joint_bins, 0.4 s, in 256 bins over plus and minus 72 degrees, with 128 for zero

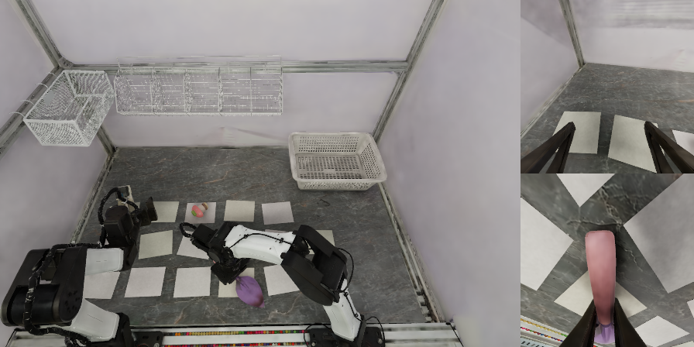R joints 60 116 82 -57 0 14, 186 17 23, 0 -1 -100, 72 -70 0, 20. L joints 3 89 24 47 -10 -2, 400 347 104, 92 21 -32, 21 -98 -1, 92. Camera -109 -56 883, 63 -2 -78, -2 -100 1

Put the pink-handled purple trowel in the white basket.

126 123 151 102 129 126 20 128 128 128 128 128 128 255
